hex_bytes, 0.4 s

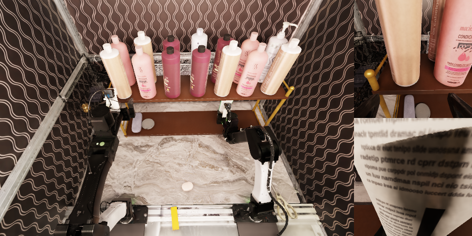R 284 804 695, -3 21 98, 100 0 3, 49. L -254 502 500, 0 10 99, 100 0 1, 92. Camera 907, -1 78 63, 100 2 0

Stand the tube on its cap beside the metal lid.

7F78058057FA7EE7F5884800800800800800800001
